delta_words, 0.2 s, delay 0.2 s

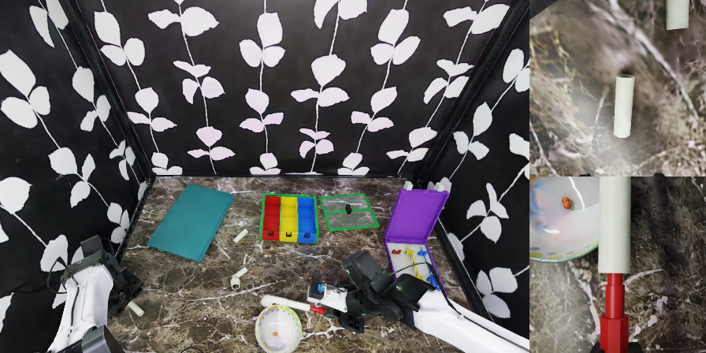R 155 735 225, -50 86 10, 22 2 98, 14. L -380 743 255, -13 99 8, 52 0 85, 35. Camera 836, -1 72 70, 100 1 0

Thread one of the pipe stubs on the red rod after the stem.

R left 43 up 10 away 82 tipaway 1 cw 32 tipleft 1 close 14 L right 0 open 1
